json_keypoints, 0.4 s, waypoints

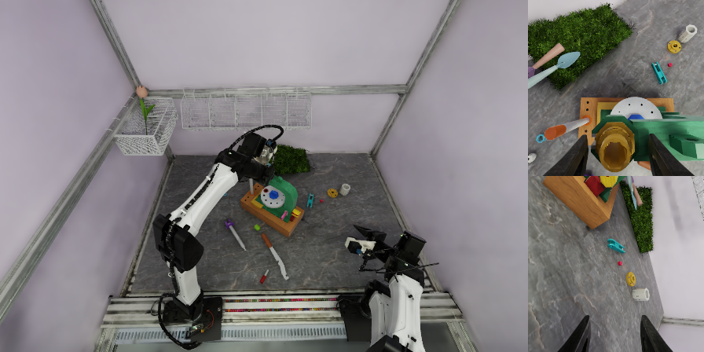R 221 -284 129, 78 45 -43, 57 -25 78, 42. L 403 45 265, 48 -37 -80, -60 -80 1, 52. Camera -113 59 888, 63 -1 -78, -2 -100 0
{"right": {"points": [126.7, -338.7, 180.3, 203.1, -276.7, 104.9, 238.6, -292.3, 153.6]}, "left": {"points": [345.2, 89.6, 360.9, 381.1, 16.3, 265.8, 424.3, 74.0, 265.0]}}

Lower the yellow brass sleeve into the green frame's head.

{"right": {"points": [126.7, -338.7, 180.1, 202.9, -276.5, 104.6, 238.6, -292.3, 153.6]}, "left": {"points": [345.0, 90.0, 365.2, 383.7, 16.3, 271.4, 427.0, 75.2, 271.5]}}
